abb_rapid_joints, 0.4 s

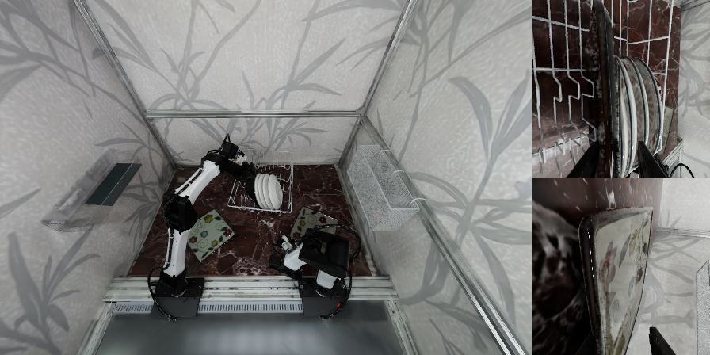R joints 67 97 20 -33 68 18, 189 -256 39, 80 -48 -36, 33 -14 93, 39. L joints -23 128 126 -55 30 -33, 469 9 203, 22 -65 -73, -7 -76 65, 32. Camera -127 -72 905, 64 1 -77, 0 -100 -1
T_ROB_R: MoveAbsJ [66.7,96.7,19.5,-32.5,68.0,18.2], vmax, fine, tool0;
T_ROB_R: g_MoveTo 39.4;
T_ROB_L: MoveAbsJ [-23.4,128.1,125.9,-55.4,30.3,-33.2], vmax, fine, tool0;
T_ROB_L: g_MoveTo 31.9;

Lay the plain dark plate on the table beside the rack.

T_ROB_R: MoveAbsJ [75.0,102.7,24.3,-48.4,60.7,36.7], vmax, fine, tool0;
T_ROB_R: g_MoveTo 40.5;
T_ROB_L: MoveAbsJ [-23.4,128.7,126.5,-55.2,29.1,-33.3], vmax, fine, tool0;
T_ROB_L: g_MoveTo 0.0;
